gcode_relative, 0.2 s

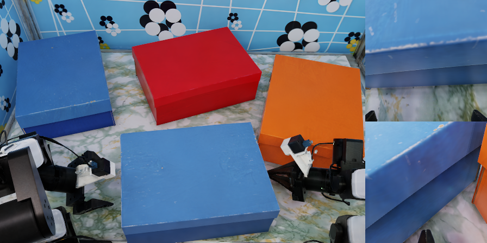R 200 -175 50, 36 84 -40, 86 -47 -21, 0. L 154 233 57, 25 -73 -64, -97 -15 -20, 90. Camera -262 38 791, 65 2 -76, 2 -100 0

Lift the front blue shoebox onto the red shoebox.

T1 G91 G1 X0.6 Y-0.5 Z-0.9 A0.0 B-0.4 C0.0 S0.2
T2 G91 G1 X-0.5 Y-0.1 Z-0.2 A0.0 B0.0 C0.0 S90.4
